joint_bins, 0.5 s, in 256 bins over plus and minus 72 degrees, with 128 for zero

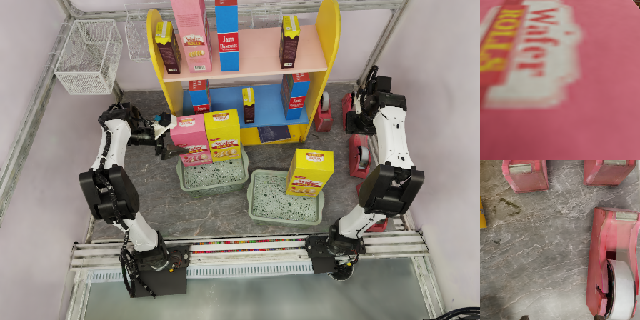R joints -15 95 91 -68 -2 -6, 355 -398 198, 31 -5 -95, -16 -99 0, 40. L joints 7 102 88 -79 68 95, 335 189 239, 8 -92 -38, -100 -8 -2, 83. Camera -155 24 992, 47 -2 -88, -7 -100 -2

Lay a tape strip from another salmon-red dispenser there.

118 147 146 122 129 122 109 128 128 128 128 128 128 231
